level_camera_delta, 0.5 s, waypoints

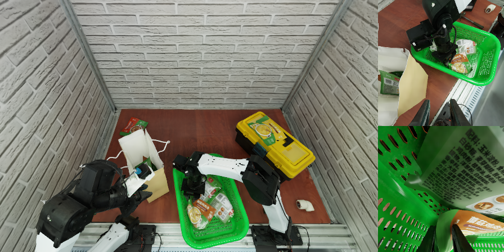R 7 846 258, -13 92 -36, 98 7 -16, 20. L -140 582 202, 58 71 39, 57 -1 -82, 24. Camera 883, 0 78 63, 100 0 0

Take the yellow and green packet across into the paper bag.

R511442503499499500480 L500500500500500500501
